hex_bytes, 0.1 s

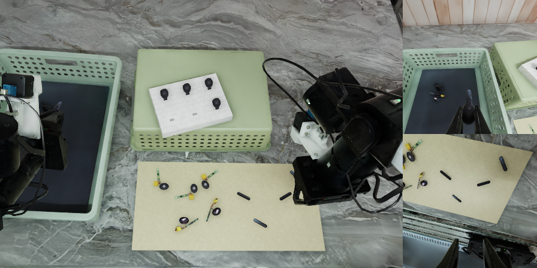R 207 582 173, -14 99 -10, 97 16 18, 30. L -211 552 290, 13 49 86, 99 -6 -12, 14. Camera 712, 5 90 44, 100 -6 0

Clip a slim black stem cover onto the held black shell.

7D482280F7CE80A74CAE87BB7698598647C67B9FFF
